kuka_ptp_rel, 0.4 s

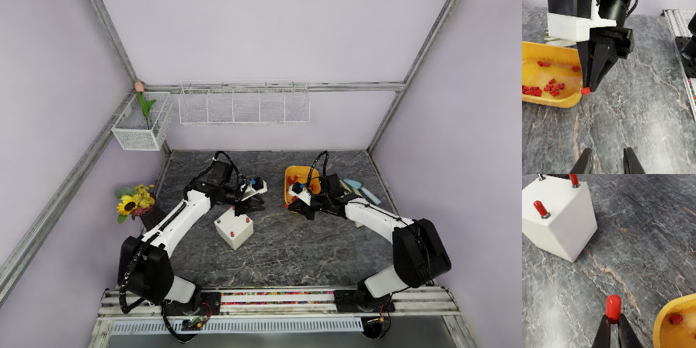R joints 21 88 53 -15 -44 -33, 308 -66 128, 18 81 -56, 95 -29 -10, 9. L joints -22 84 68 -41 50 48, 272 57 212, 3 -84 -54, -100 -6 4, 22. Camera -124 60 877, 63 -1 -78, -2 -100 0

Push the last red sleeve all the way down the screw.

R: PTP_REL {A1 2.78, A2 1.21, A3 -10.65, A4 32.05, A5 -9.06, A6 14.62}
R: GRIP(3.9)
L: PTP_REL {A1 -0.77, A2 1.06, A3 2.09, A4 -0.50, A5 0.57, A6 -0.22}
L: GRIP(21.6)
